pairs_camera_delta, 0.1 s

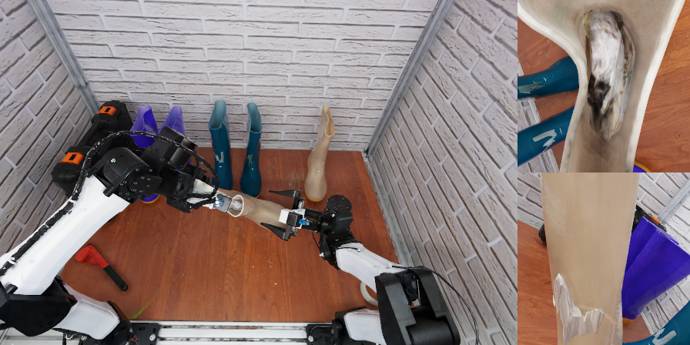R 30 101 740, -96 -24 17, 25 -97 2, 90. L -131 51 663, 38 22 90, -36 93 -8, 31. Camera 868, 4 -64 -77

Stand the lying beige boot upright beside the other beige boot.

R: position x=-24 y=+4 z=+8 rotation rx=-0.5 ry=-2.5 rz=+1.6 grip=+1 | L: position x=+0 y=+1 z=+2 rotation rx=-0.1 ry=-0.3 rz=+0.3 grip=-31
